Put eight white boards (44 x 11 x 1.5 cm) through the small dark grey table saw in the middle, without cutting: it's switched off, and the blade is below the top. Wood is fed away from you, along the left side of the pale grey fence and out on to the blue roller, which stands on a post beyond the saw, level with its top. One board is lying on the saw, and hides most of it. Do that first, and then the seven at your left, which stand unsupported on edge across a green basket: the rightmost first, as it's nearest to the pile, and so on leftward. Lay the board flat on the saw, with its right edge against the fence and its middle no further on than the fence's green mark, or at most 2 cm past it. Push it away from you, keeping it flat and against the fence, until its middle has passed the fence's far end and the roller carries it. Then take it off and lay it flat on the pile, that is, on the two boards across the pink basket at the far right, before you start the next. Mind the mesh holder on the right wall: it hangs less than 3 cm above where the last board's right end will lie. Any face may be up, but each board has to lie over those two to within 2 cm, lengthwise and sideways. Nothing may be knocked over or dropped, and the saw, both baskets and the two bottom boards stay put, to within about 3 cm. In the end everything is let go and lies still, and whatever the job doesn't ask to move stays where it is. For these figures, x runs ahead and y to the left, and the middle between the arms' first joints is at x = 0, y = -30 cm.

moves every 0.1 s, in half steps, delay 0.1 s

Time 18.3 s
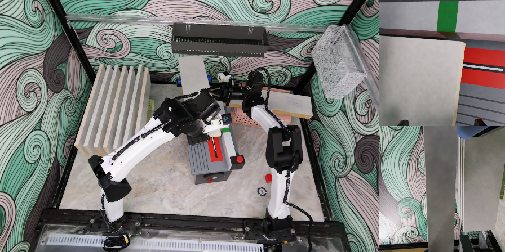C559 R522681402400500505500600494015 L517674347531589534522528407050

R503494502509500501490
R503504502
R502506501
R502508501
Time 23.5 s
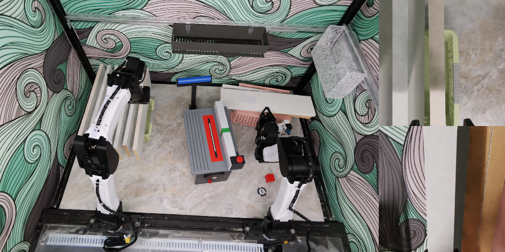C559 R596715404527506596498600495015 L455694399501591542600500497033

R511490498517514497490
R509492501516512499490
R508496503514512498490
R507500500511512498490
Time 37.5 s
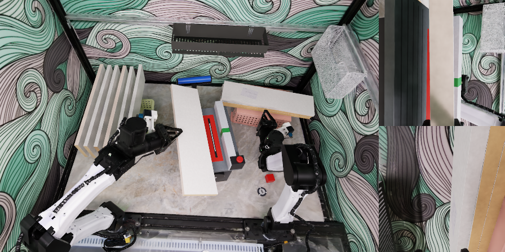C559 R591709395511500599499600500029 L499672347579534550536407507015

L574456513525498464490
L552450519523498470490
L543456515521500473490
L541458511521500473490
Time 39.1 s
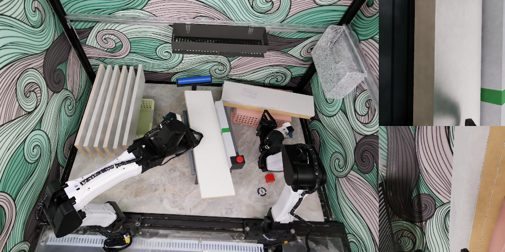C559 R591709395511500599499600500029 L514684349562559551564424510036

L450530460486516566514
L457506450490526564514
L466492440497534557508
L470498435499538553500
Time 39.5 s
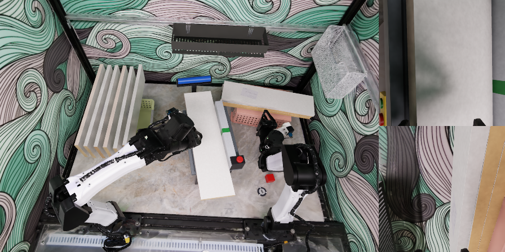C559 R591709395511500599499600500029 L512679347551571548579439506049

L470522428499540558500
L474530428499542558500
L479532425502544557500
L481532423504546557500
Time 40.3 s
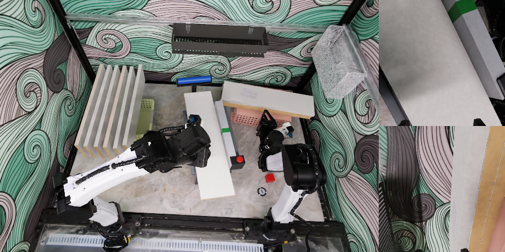C559 R591709395511500599499600500029 L517670326547580539587467464049

L484546425510544556500
L485546426512544557500
L487544428514544554500
L491538433515542549500
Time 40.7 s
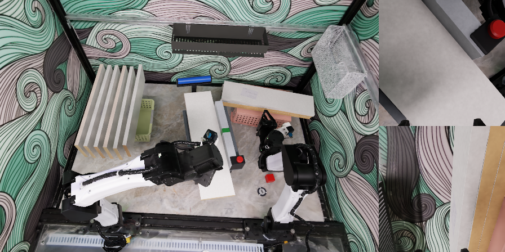C559 R591709395511500599499600500029 L521671313543583535580483443049

L481536457510530541500
L480534466510528538500
L480534469511526537500
L485534465511526537500
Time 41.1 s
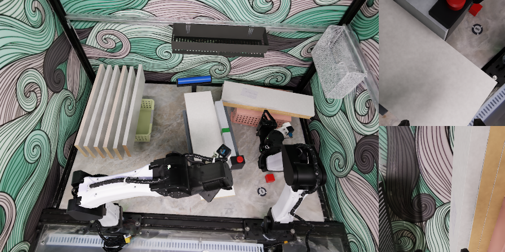C559 R591709395511500599499600500029 L524671305542585533571493430049

L482536470508522535500
L478536480508518535500
L474536484507516532500
L477534484507516532500
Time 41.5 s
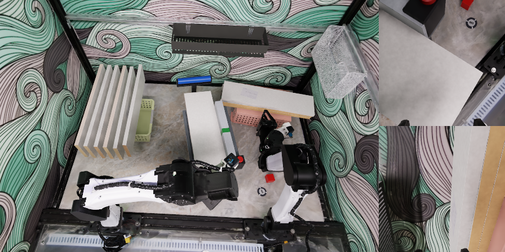C559 R591709395511500599499600500029 L526671300541585533564499423049

L478534482507514532500
L479534485507514532500
L479536485507514532500
L475536487505514531500
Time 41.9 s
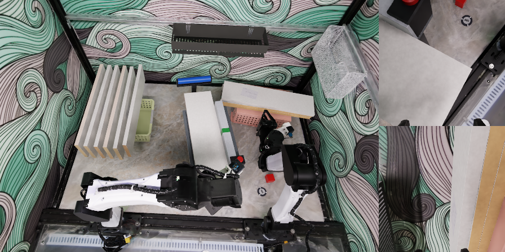C559 R591709395511500599499600500029 L528671297541585532559502419049

L473536493505510528500
L471536497505508528500
L471536499503506527500
L470536501503504527500
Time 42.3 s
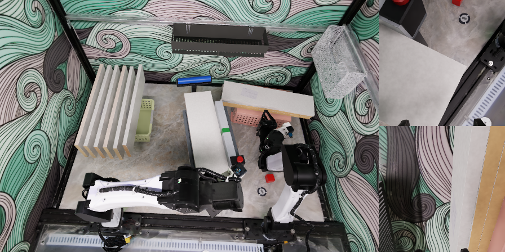C559 R591709395511500599499600500029 L528671295541585532557504418049

L470534501503504527500
L470536501503504527500
L473532501503504524500
L478524500502502518500
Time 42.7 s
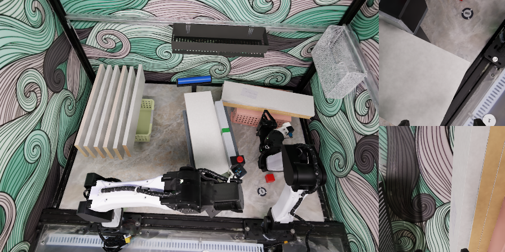C559 R591709395511500599499600500029 L527673295537587533555507417049

L483516500501502513500
L488510499500500507500
L494506501
L497504500
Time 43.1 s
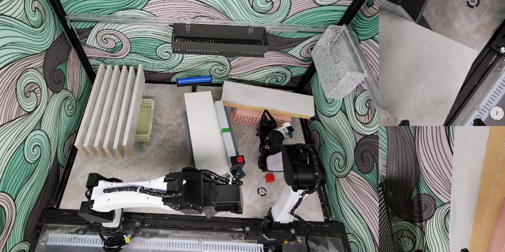C559 R591709395511500599499600500029 L525675295532589533554511417049

hold
hold
hold
hold
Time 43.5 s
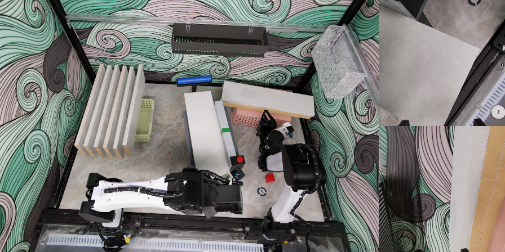C559 R591709395511500599499600500029 L524675295531589533554512417049

L507512497506514502500
L512524496511530505500
L512534494516544509500
L511528491518550505500
R484498501500484500522 L508520499516548501500
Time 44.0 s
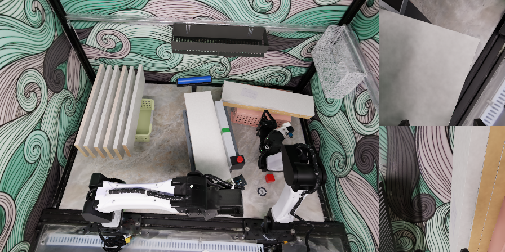C559 R591709395511500599499600500029 L524684295527590533541520411049

R469496503498466499522 L509516509514544500500
R459490503498452499512 L508502523509528497500
R450484502498444499500 L505500531504516498500
R442478503498438499500 L503496538501506498500
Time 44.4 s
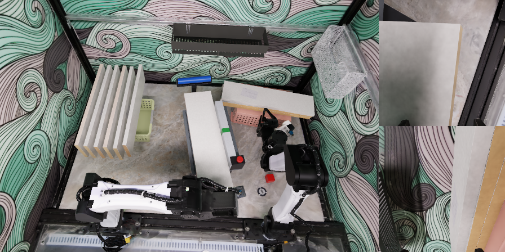C559 R589709395498500600499600500051 L524687296531589534523528407049

R435472506498434499500 L498494538
R431466505498434499500 L495490538497506498500
R429466504498434499500 L495488545497506498500
R426468502496436499500 L492486560
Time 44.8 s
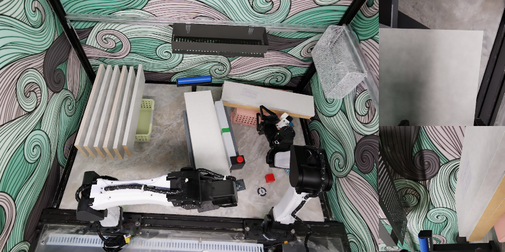C559 R582705396471500596499600500052 L524687301531589533521527406050

R427470500496438499500 L494484569
R426470497496438499500 L494484571
R426470497496440499500 L496484573503502495500
R426472497496440499500 L498484572503502495500
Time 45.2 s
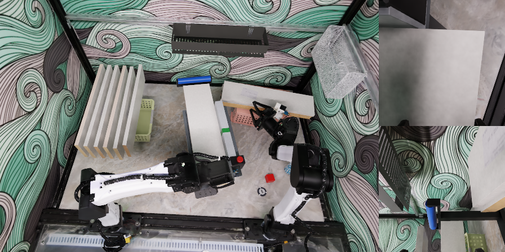C559 R573698398444499583498600500052 L522687311530590531521526406050

R423478498496440499500 L501484572505504493500
R421488498493440500500 L503484573503504492500
R415498499488438499500 L506484575503504492500
R411502499488438499500 L509484577503502492500
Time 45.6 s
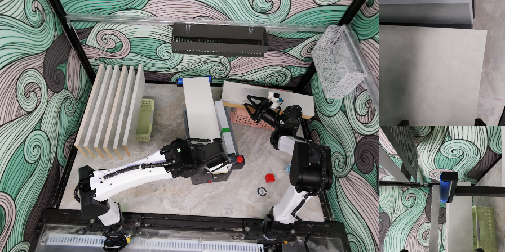C559 R563690399424497565499600503052 L519687321529590531520526406050

R412500497488440499500 L512484577505502493500
R413504498488444499508 L512484577506504492500
R415506499488448499508 L509484577506504492500
R415508499488456499505 L507484581506502492500
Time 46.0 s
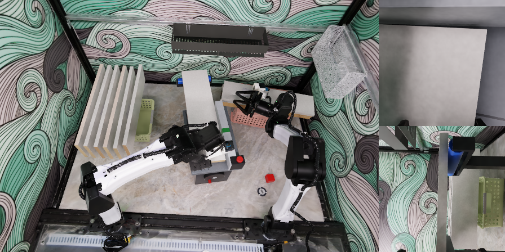C559 R551687400409498542499600503057 L519687332529591531520526406050

R413512498488462499500 L509484582506502492500
R414514501491460499500 L509484582506502492500
R415518507491456499500 L509484582504502491500
R423520512491462499500 L507484573503500492500
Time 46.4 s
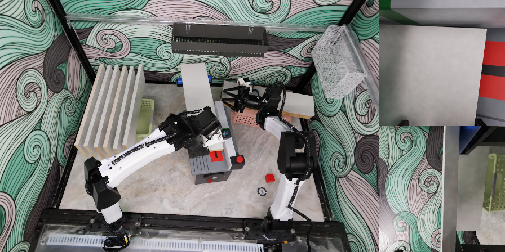C559 R537685400403498522499600503060 L517687342529591531521526406050

R430522510491466499500 L506484565505500493500
R442520506491478499488 L506478541505500493500
R449518506491486499488 L503472519503500495500
R468518504488494499494 L503456502505500493500
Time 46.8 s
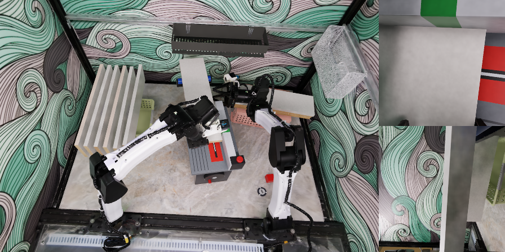C559 R527685401400498508498600503052 L517687350529591531521526406050

R481518506491496499500 L503446495503500492500
R490520508491498499500 L505446489503500492500
R491520509491498499500 L505456486
R491520509491498499500 L503470485
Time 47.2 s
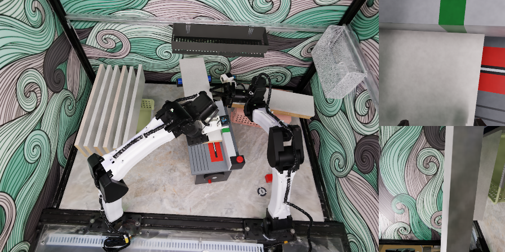C559 R525685401400498506499600503049 L517680350531589534522528406050

R491520509491498499500 L504478483
R494518505493498500500 L506480487
R493512503 L506478487
R496504499 L508478489499498494500
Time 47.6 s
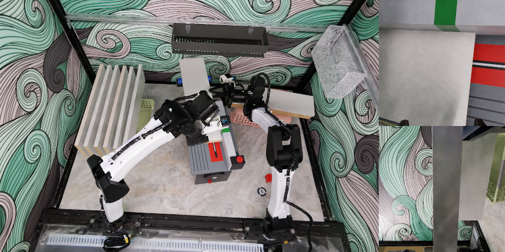C559 R524687402400499506499600499049 L516677348530589533521528406050

R498496499 L508478489499498494500
R498494499 L507482493499498494500
R500494500 L508484496499498494500
R500494500 L508488499497498493500
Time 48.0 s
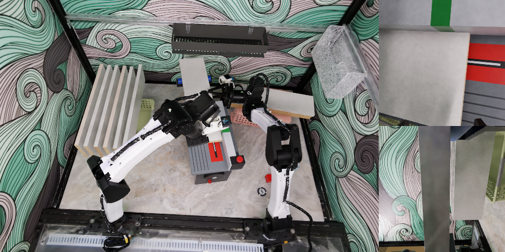C559 R524688402400499505499600498049 L516675346530589534520528406050

R500496500 L508492499497498493500
L510492500497498493500
L510490500497498493500
L510490500499498494500
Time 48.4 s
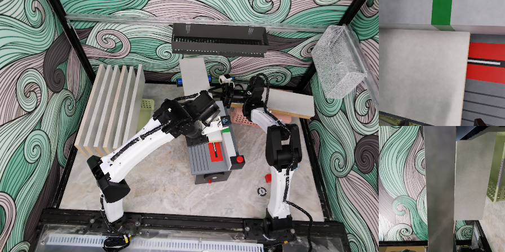C559 R524688402400499505499600499049 L516675346530589534521528406050

L506494499
L502500497
L502500497
L502500497
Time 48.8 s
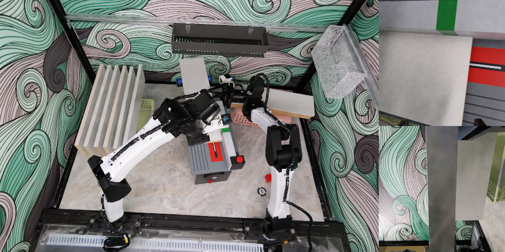C559 R524687402400499505499600499049 L517674347531589534523528407050

hold
R500500500500500500460
R500500500500500500460
R500500500500500500472
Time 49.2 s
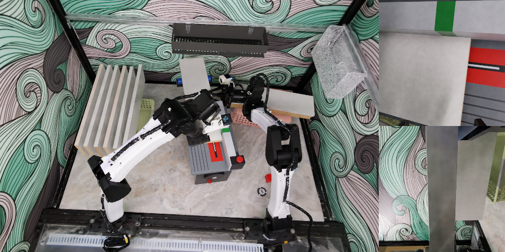C559 R524688402400499505499600499022 L517674346531589534523528407050

R501498498500500500485
R501498498500500500485
R500498500500500500485
R498478499
R498456499
R497444498
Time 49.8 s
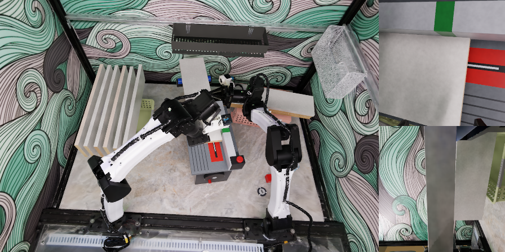C559 R524688402400499505499600498015 L517674346531589534523528407050

R492434497
R493438495
R496442492509500501490
R499444492512502501490
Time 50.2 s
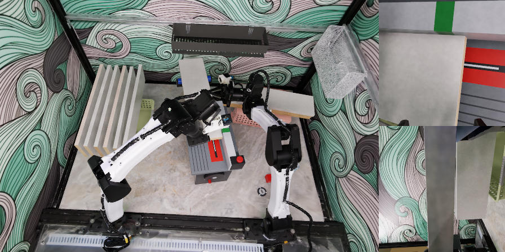C559 R523686403400500505499600494015 L517674346531589534523528407050

R499444492512502501490
R499444492512502501490
R499444492510500502490
R499446492510500502490
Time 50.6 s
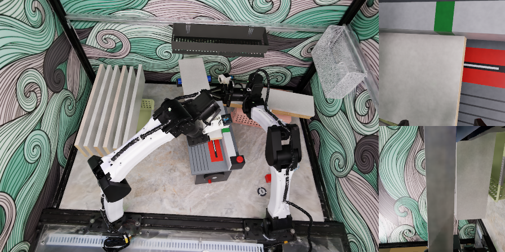C559 R523686403400500505500600494015 L517674346531589534523528407050

R499448492513500502490
R500452493513500502490
R502458494513500502490
R502476497512500501490
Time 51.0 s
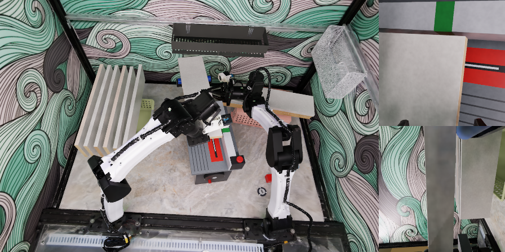C559 R523681402400500505499600495015 L517674346531589534523528407050

R502496501507500500490
R502510504
R502514504
R502514504
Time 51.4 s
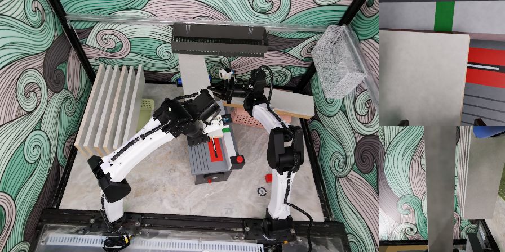C559 R523678401400499505499600499015 L517674346531589534523528407050

R502512504
R500512503
R500512503
R500512503
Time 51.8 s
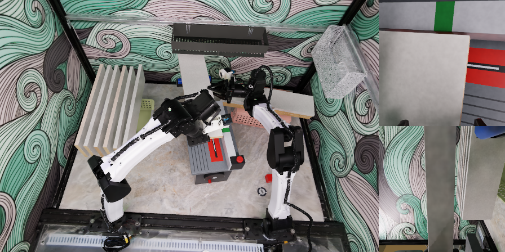C559 R523678401400499505499600500015 L517674346531589534523528407050

R500512503
R500512503
R502514526497518500490 L490502510500494497482
R504516547499534502490 L481504521499486494482
